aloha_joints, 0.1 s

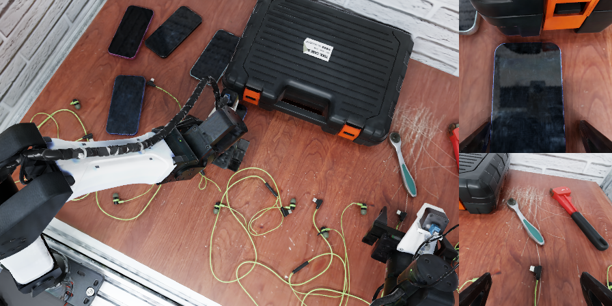R joints 8 85 20 38 9 -3, 370 -286 71, 88 -5 -47, 2 -99 13, 95. L joints -30 109 59 -9 -16 -25, 393 126 14, 55 -1 -83, -1 -100 0, 95. Camera 149 1 758, 28 12 -95, 42 -91 1
[-0.522, 1.906, 1.030, -0.165, -0.287, -0.442, 1.00, 0.132, 1.491, 0.349, 0.656, 0.152, -0.059, 1.00]

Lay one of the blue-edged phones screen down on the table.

[-0.514, 1.911, 1.003, -0.124, -0.290, -0.426, 1.00, 0.132, 1.491, 0.349, 0.656, 0.152, -0.059, 1.00]
